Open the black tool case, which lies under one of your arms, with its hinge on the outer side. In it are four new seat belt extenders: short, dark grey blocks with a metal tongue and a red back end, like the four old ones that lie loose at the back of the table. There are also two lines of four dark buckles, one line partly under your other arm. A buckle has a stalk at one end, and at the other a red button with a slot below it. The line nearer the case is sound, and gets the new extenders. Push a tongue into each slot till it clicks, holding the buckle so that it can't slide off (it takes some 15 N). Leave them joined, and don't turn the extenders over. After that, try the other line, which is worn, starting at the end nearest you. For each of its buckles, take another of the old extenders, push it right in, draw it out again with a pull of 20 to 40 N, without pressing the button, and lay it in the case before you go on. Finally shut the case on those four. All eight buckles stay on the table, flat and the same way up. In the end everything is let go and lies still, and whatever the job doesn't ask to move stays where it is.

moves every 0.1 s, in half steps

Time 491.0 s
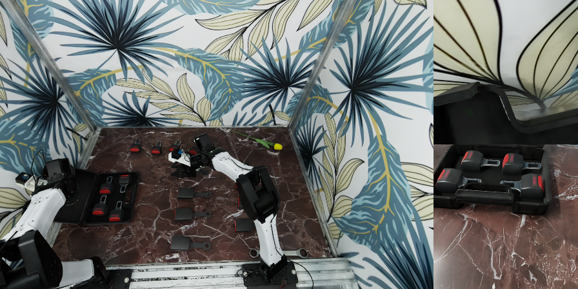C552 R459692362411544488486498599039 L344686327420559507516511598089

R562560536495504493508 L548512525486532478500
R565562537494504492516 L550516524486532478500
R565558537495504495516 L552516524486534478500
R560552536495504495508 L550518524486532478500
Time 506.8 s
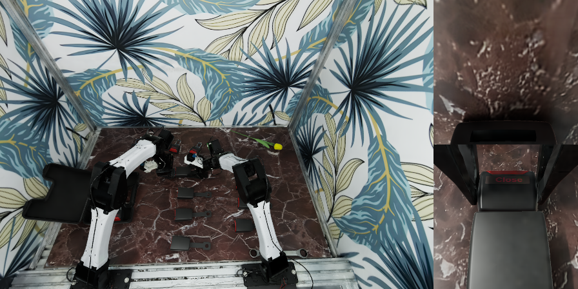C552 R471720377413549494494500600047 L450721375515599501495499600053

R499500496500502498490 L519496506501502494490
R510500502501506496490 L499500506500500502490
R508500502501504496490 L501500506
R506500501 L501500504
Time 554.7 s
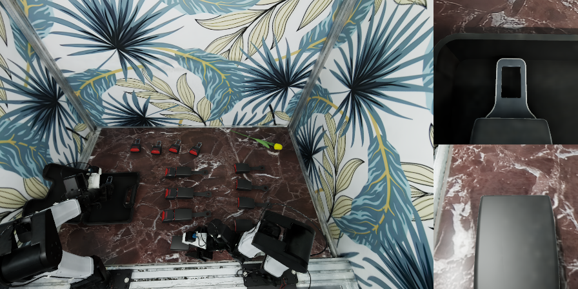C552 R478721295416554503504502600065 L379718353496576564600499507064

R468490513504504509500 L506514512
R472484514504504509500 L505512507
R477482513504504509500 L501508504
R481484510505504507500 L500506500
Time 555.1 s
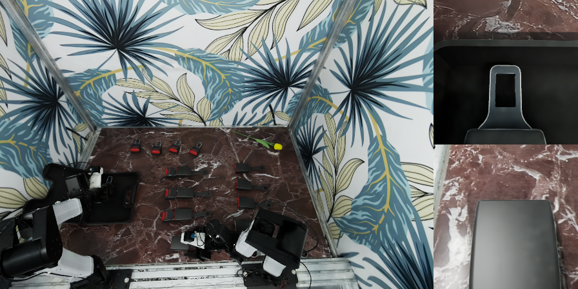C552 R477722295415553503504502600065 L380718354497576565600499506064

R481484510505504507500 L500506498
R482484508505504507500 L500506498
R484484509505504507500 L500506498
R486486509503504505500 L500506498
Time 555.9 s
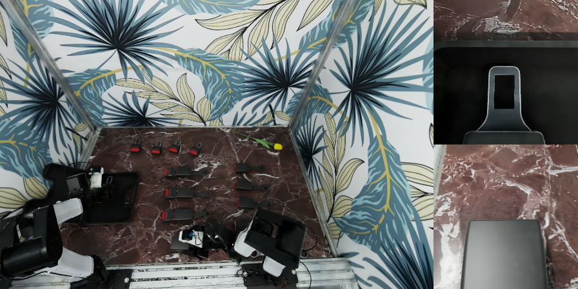C552 R474720297414550506507500600065 L380719354496576565600500506064

L500504498
L501502496
L501502496
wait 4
R500500498500498500460 L500502498498500500460
R500500498500498500460 L500502498498500500460
R500500498500498500460 L502498500498502498460
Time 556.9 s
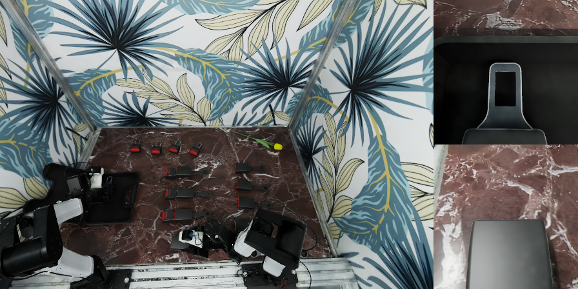C552 R474720296414550505506500600048 L380719354495576564600500507053

R500500500500500500460 L504498501498502498460
R500500500500500500460 L504500501498502498460
L504476501
L502452500
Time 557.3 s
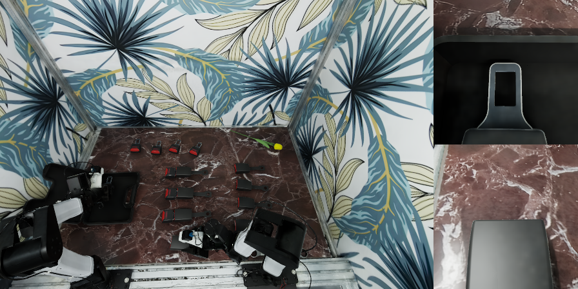C552 R474720296414550505506500600048 L380719353496578563600500507053

L507424495500510500490
L511398496506520501490
L511394505512524503490
L526418492512536501490
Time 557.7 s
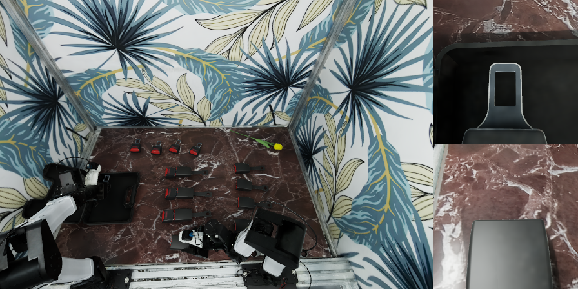C552 R474720296414550505506500600048 L381709351499579561600500501053

L546448476508546500490
L563466457508556500490
L575470451511560498490
L557476464511546498490
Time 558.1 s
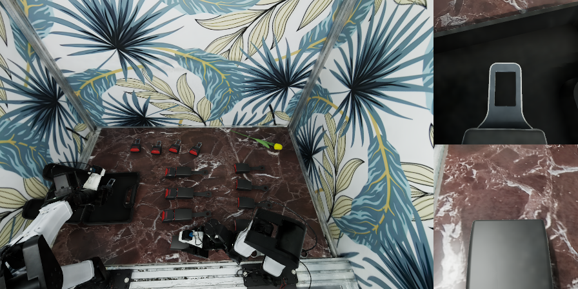C552 R474720296414550505506500600048 L388706343513580559598500479053

L560480462511548498490
L565480459511550498490
L552478469513540497490
L557476464513544497490
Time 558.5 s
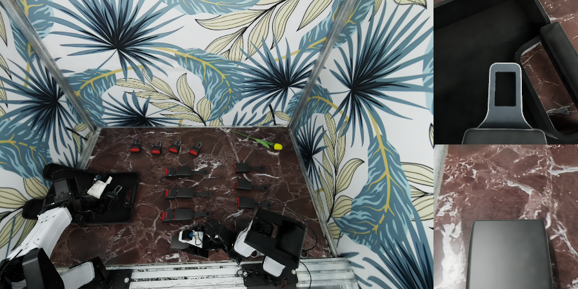C552 R474720296414550505506500600048 L395706336524581554592499461053

L565478459513550497490
L555480467513542497490
L562480461512544494490
L567482456512550494490
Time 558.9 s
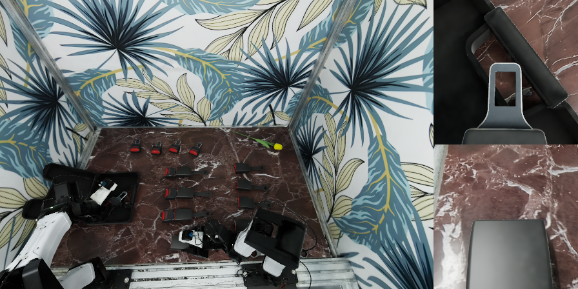C552 R474720296414550505506500600048 L401706330533581549584499445053

L559482466512540494490
L565482459512546492490
L570482452512550492490
L560482462512542492490
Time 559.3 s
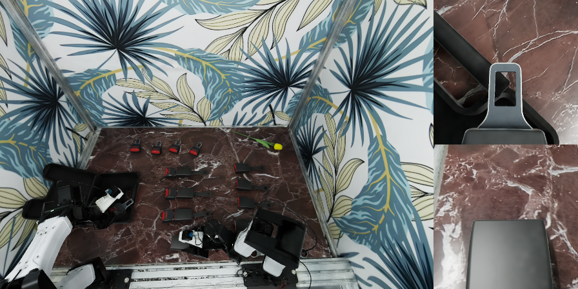C552 R474720296414550505506500600048 L409705323542581542571499430053

L567482456510544492490
L571484450510548492490
L560484462510540492490
L561484454508542492490
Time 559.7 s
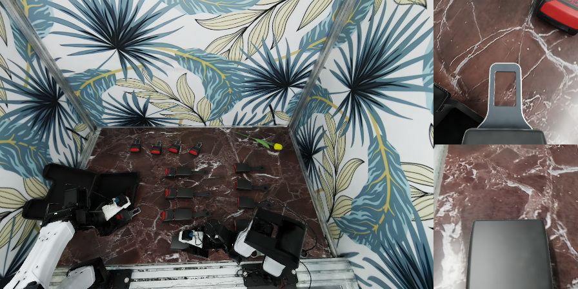C552 R474720296414550505506500600048 L416705316549581533556500417053

L567484449508546490490
L558484460508538490490
L562486452507540489490
L567486447507544489490
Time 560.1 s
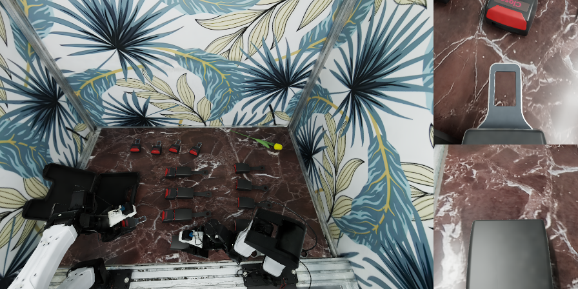C552 R474720296414550505506500600048 L423705309554581523539500408053

L556484459507536489490
L555488455505538489490
L558492453505540489490
L566514451505548489490
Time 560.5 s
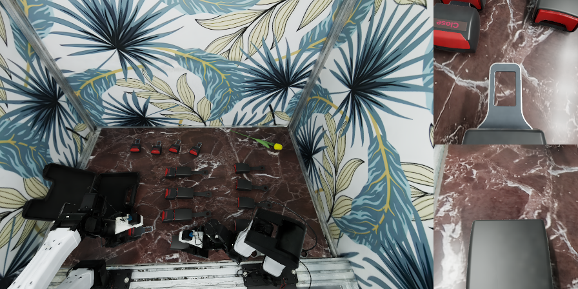C552 R474720296414550505506500600048 L431706301558581511519500402053

L563530459503546488490
L548530478505534489490
L541526499509524488490
L537522510511516486490
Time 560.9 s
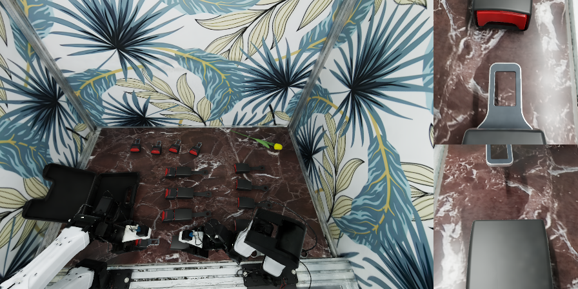C552 R474720296414550505506500600048 L436713295558581497501496400053

L536518512511514486490
L534514514511510486490
L529502515509508488490
L528498512509504488490
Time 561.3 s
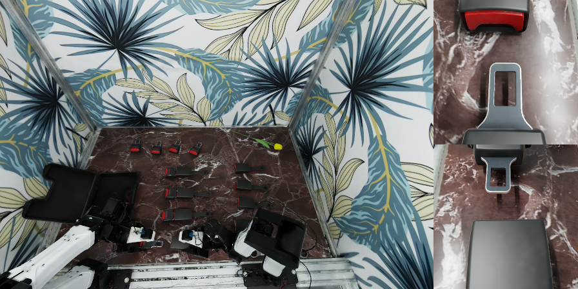C552 R474720296414550505506500600048 L439717296559581496496498400053

L528498510507502487490
L529500509507500489490
L527502506505500489490
L527500508504500491490
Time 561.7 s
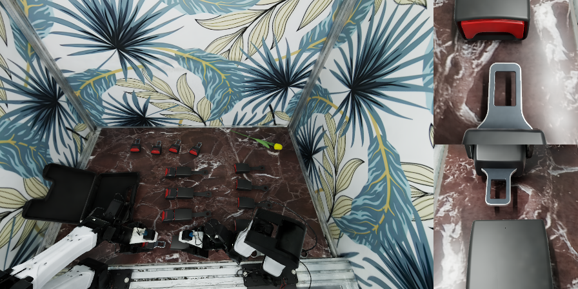C552 R474720296414550505506500600048 L441719296560580496495499400053

L524500510504500491490
L521498509504500491490
L517496508504498491490
L515492507504498493490
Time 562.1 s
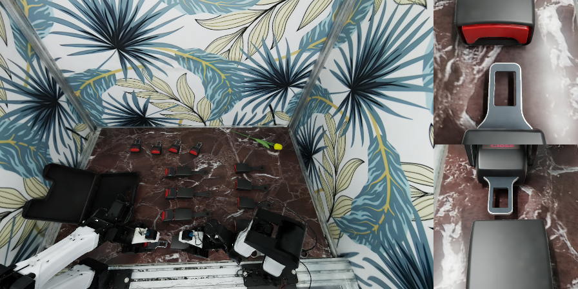C552 R474720296414550505506500600048 L443720296560580496495499400053

L513490505504500493490
L513490507504500493490
L511490507504502493490
L511490505504502493490
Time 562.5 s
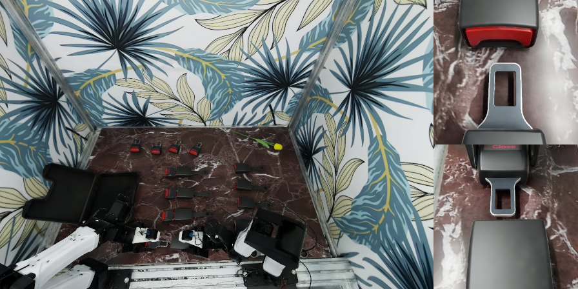C552 R474720296414550505506500600048 L443720296560580497496500400053

L510492502504502493490
L508492502501502494490
L506494499
L505496497
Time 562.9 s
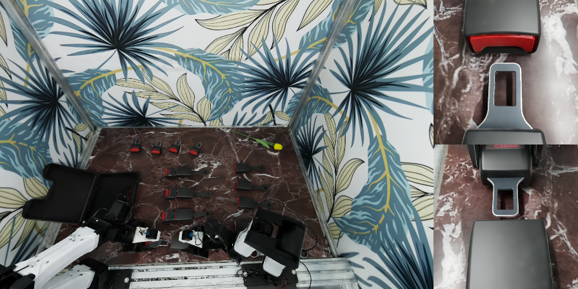C552 R474720296414550505506500600048 L444719297562579498495501400053

L502496498
hold
hold
hold
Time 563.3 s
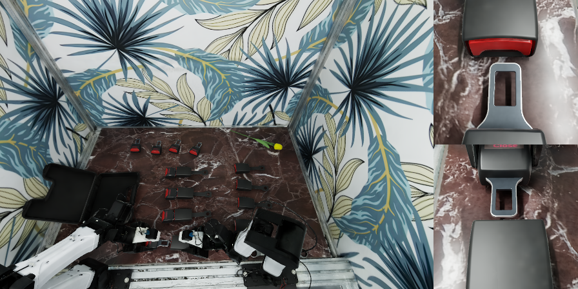C552 R474720296414550505506500600048 L444719297563578497495500400053

hold
L503506507502496500490
L507514514502492500490
L516518512502492502490
L520520504499492504490
L520514502499492504490
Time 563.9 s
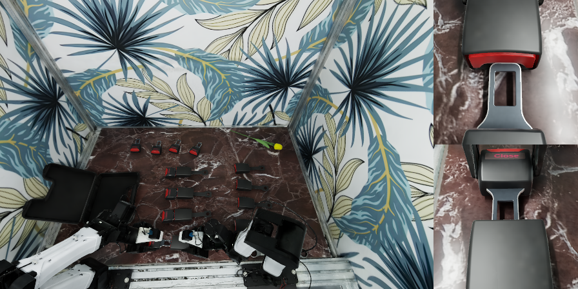C552 R474720296414550505506500600048 L447720297564577497496500400053

L521508505500492502490
L523502507500494500490
L523500505500498498490
L521496505501500496490
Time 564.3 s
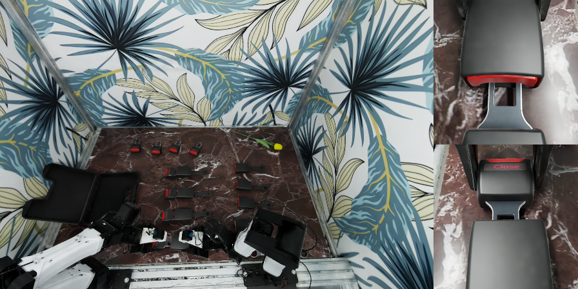C552 R474720296414550505506500600048 L450720296563577498497499400053

R498498502502500500490 L519492506504502493490
R494496501 L525484508505504487490
R492494500502498502490 L531476509506508481490
R487490503503500505490 L539468511507508477490
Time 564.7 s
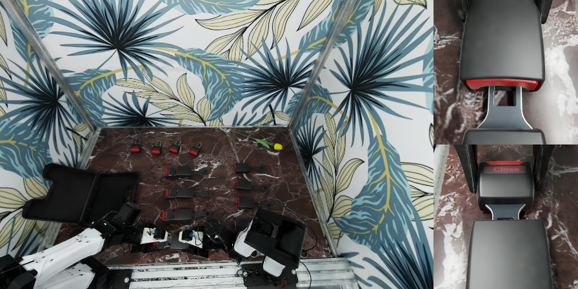C552 R474720296414550505506500600048 L451720296563577497497499400053

R484488507503502505490 L546460514509510471490
R482488496503502505490 L548456507511508470490
R481488485 L551452501511508468490
R482488498503494505490 L547456509513516470490
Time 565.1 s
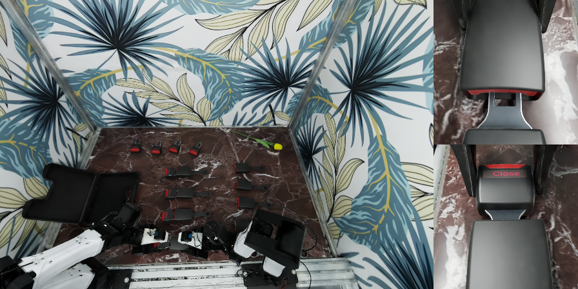C552 R473720295414550505506500600048 L452720295565576497496499400053

R486488515505486505490 L543460520512524472490
R489488512501496506490 L536462522512510476490
R488486499501510506490 L531462515509496479490
R490488498503500505490 L526464510511506480490
